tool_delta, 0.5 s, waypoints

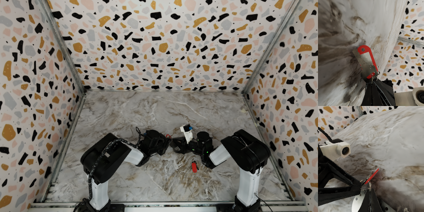R 108 841 457, -79 34 51, 62 39 68, 2. L 79 831 451, 67 48 56, 24 -86 45, 2. Camera 875, 2 77 64, 100 -2 0

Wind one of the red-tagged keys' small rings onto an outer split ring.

R497511499496499500498 L500497498500501500498
